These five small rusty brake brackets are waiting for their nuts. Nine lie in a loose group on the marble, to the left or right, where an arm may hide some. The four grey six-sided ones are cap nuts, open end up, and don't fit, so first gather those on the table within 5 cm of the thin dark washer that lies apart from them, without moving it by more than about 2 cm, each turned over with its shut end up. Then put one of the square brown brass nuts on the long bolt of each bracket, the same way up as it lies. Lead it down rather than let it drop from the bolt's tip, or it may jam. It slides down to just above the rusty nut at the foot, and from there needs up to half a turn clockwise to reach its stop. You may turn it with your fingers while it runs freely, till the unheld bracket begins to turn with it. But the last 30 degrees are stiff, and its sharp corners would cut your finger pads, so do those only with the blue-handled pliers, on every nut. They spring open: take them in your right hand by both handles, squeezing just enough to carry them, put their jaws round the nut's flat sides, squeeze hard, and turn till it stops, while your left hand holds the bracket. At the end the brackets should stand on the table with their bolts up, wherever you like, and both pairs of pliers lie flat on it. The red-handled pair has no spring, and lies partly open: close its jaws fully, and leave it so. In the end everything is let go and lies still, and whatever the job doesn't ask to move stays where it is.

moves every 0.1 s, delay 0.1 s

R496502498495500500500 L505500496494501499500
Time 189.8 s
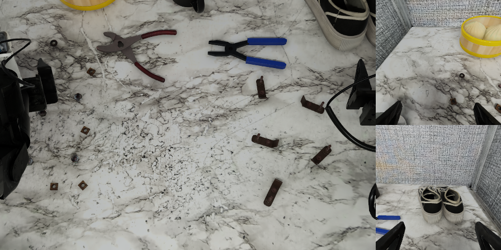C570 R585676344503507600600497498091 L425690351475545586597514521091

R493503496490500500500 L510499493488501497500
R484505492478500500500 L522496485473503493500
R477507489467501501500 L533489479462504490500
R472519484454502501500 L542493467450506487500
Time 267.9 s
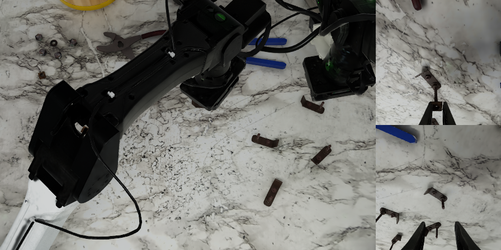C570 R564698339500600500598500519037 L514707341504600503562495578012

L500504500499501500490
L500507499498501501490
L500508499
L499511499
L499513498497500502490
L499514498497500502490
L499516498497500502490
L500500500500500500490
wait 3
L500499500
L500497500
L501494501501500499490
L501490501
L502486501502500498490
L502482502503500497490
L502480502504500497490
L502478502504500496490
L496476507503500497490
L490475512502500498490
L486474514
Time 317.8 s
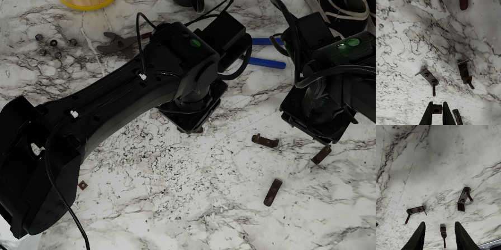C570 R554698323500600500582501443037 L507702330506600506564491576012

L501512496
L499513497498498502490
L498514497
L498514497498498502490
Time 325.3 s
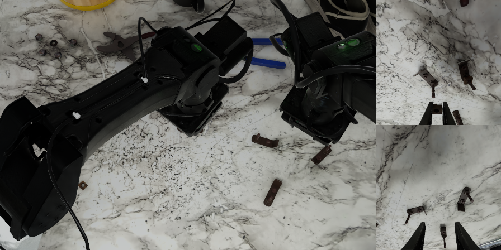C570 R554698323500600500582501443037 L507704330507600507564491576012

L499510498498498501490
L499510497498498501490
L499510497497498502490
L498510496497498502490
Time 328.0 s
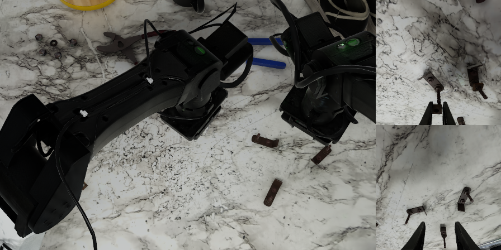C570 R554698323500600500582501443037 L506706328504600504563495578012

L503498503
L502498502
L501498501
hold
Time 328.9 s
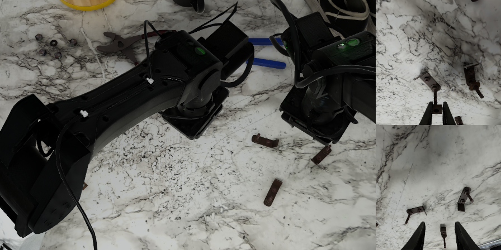C570 R554698323500600500582501443037 L507707329505600505563493578012

L498507499498500502490
L498510498498500502490
L498511498498500503490
L497514498497500503490
L497517497497500504490
L497517497497500504490
L496519497496500504490
L496520497496500504490
L496520497496500504490
L496520497496501504490
L496520497496500504515
L500500500500500500515
L500500500500500500513
L501494501
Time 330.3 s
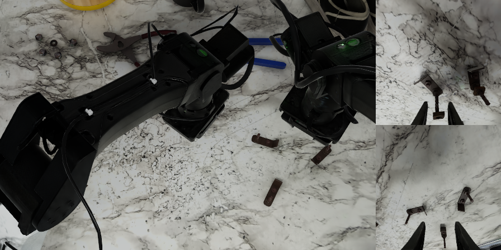C570 R554698323500600500582501443037 L507709328504600503563495578025

L501493501
L501493501
L501493501
L501493501
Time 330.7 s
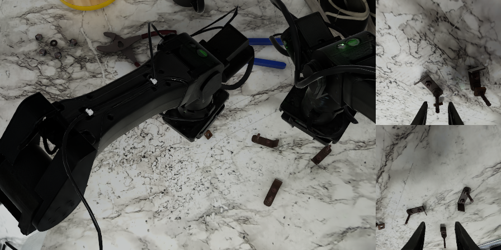C570 R554698323500600500582501443037 L507709329504600503563495578026

L501493501
L501493501
L501493501
L501494501
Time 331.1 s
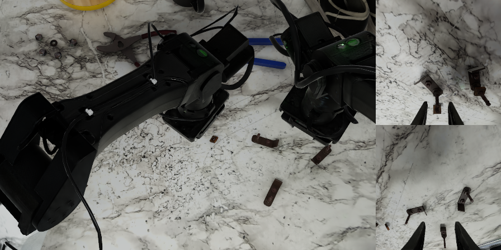C570 R554698323500600500582501443037 L507708329504600504563494578026

L501495501
L500497500
hold
hold
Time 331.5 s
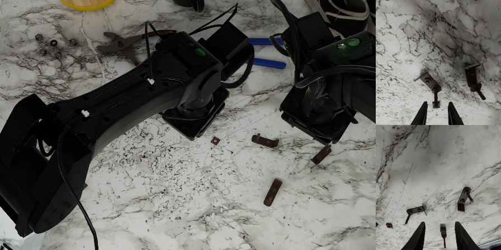C570 R554698323500600500582501443037 L507707329505600505563493578026

hold
hold
hold
hold
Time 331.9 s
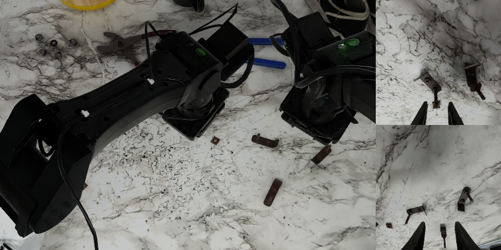C570 R554698323500600500582501443038 L507707329505600505563493578026

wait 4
L500503500
L499506499499500501500
L499507499
L499508499498500502500
L499509499
L498511499498500502500
L498512498497500502500
L498512498498500502500
L498512498498500503500
L498512499498500503500
L498512499498500503500
L499512500498500502500
L499512501498500502500
L500511501498500502500
L500511500498500502500
L500511501498500502500
L500511501498500502500
L500511501498500502500
L499509500
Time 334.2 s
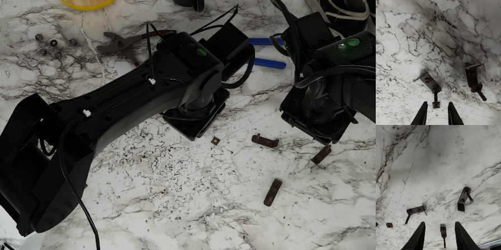C570 R554698323500600500582501443038 L507709329504600503563495578026

L499504500
hold
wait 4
R505500498 L500495501
R509500497 L501492502502500499500
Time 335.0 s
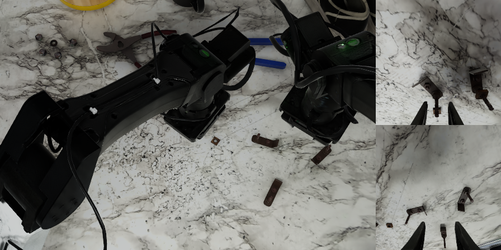C570 R554698323500600500582501443038 L507710329503600502563496578026

R520501492 L502485503503500497500
R528501487 L502481503504500496500
R527499486 L503474503505500495500
R520496490502498501500 L503467504507500494500
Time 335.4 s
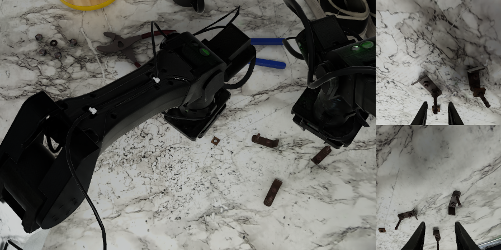C570 R561699320500600499580499441038 L508709329504600503563495578026

R510497494502497501500 L504469503506506495508
R505499495501497501500 L504475501505512497508
R502499496 L506483497504528500505
R501499496 L507488494503541503500
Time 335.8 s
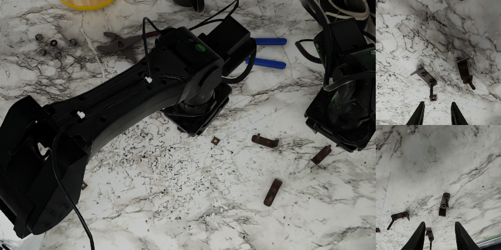C570 R564699320500600500581500442038 L509704330507600506569491572033

R501499496 L510489491503553504500
R501499496 L511491490502561505500
R500498497 L510497489501565507500
R500498499 L508502488500567508500
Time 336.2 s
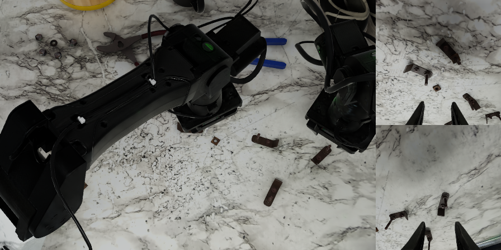C570 R564699319500600500582500443038 L513699328507600505596492528033

L507504487499567508500
L506504488499566507500
L506509491499557505500
L505515494500547504500
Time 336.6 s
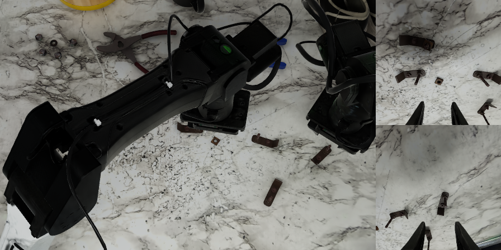C570 R564699319499600500582501443038 L515700324503600501595498468033

L504525497501532502500
L503531499501520500500
L503531501502511500500
L504528502502507499500
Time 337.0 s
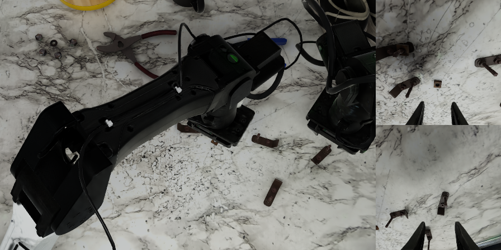C570 R564699319499600500582501443038 L515707322500600499584499446033

L505520504502505499500
L504516502501504499500
L503514501
L501513500500502501500
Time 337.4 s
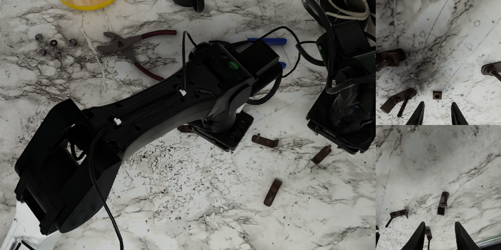C570 R564699319499600500582501443038 L516711323501600500583499444033

L500512500
L500512499
L501509500
L501506500
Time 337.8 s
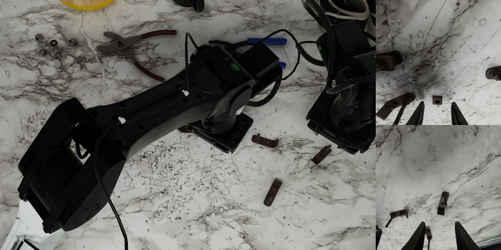C570 R564699319499600500582501443038 L516712323500600499583499444033

L501506500
L501506500
L501506500
L501506500
L500505500
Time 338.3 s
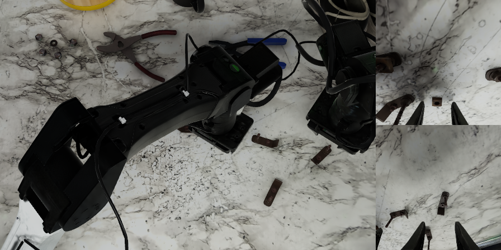C570 R564699319499600500582501443038 L516713323501600499583499444033

L500503500
hold
hold
hold
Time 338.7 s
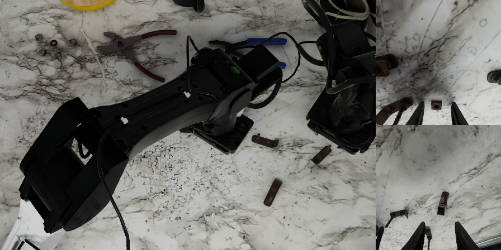C570 R564699319499600500582501443038 L516714323500600499582499443033

hold
L500501499500500500480
L499502499499500500480
L499502499499500500488
hold
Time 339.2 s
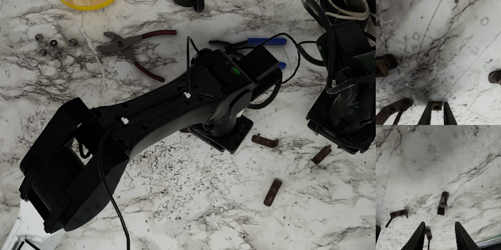C570 R564699319499600500582501443038 L516714323500600499582500443014

hold
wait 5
L500500500500500500487
L500500500500500500487
L500500501500500500489
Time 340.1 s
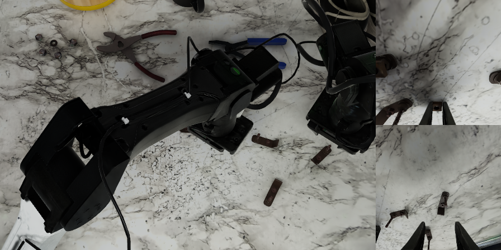C570 R564699319499600500582501443038 L516715323500600499582500443012

L500500500500500500489
L500500500500500500489
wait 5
L500495500
L500491500
L500479500
L500467500
L500460503501491499490
L498459503501483499490
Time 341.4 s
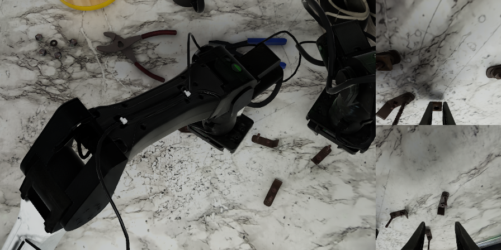C570 R564699319499600500582501443038 L516710323499600499582500443012

L492467504501466499490
L490472505501451499490
L488475508501439499490
L488474511502432498490
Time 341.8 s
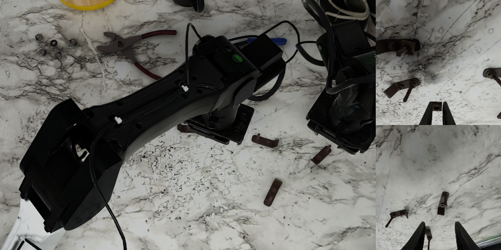C570 R564699319499600500582501443038 L514707323497600497597502475012

L489473513504429497490
L489473512504427497490
L486472515505431496490
L482471517505434495490
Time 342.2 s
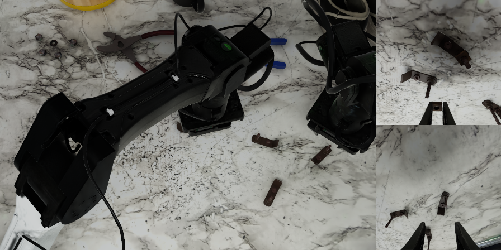C570 R564699319499600500582501443038 L510706327498600497592503539012

L479473518506449493490
L478476517507463492490
L490482509507478493490
L502487503507488493490
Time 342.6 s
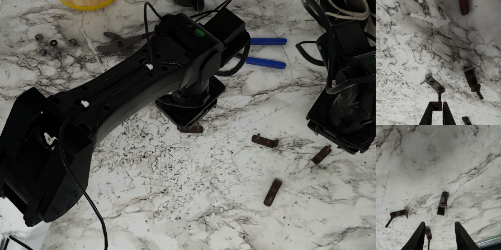C570 R564699319499600500582501443038 L502704331500600500568500573012

L508489502506493494490
L508491501505496496490
L507486501505497496490
L506485501504497496490
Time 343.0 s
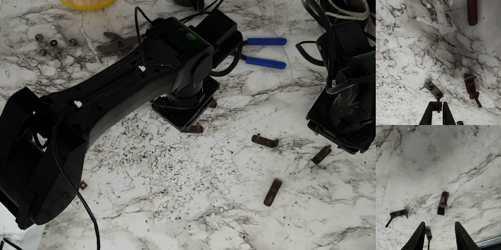C570 R564699319499600500582501443038 L503706332503600502565497576012

L503485500503498497490
L503484500503498497490
L503484500503498497490
L503484500503498497490
